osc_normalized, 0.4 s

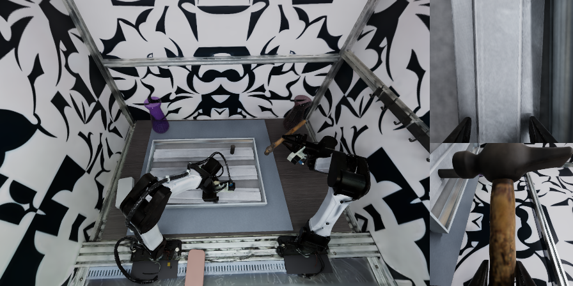R 433 -285 180, 46 89 0, 2 -1 100, 25. L 226 54 22, -1 -33 -94, -100 6 -1, 56. Camera -101 72 880, 60 -2 -80, -3 -100 0

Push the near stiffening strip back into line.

[0.000, 0.000, 0.000, 0.000, 0.000, 0.000, 1.00, -0.004, 0.002, -0.002, 0.010, -0.008, -0.001, 0.33]
